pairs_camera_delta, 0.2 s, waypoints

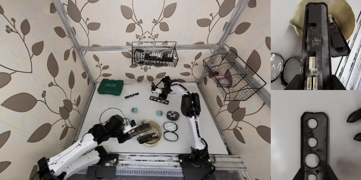R 231 73 1059, -29 52 81, 38 -71 59, 31. L -42 288 736, 57 36 74, 41 65 -64, 49. Camera 887, -4 -66 -75

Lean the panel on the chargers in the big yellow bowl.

R: rotation rx=+0.1 ry=+0.0 rz=+0.0 grip=-1 | L: position x=-1 y=+4 z=+2 rotation rx=+1.9 ry=-0.6 rz=-2.3 grip=-10
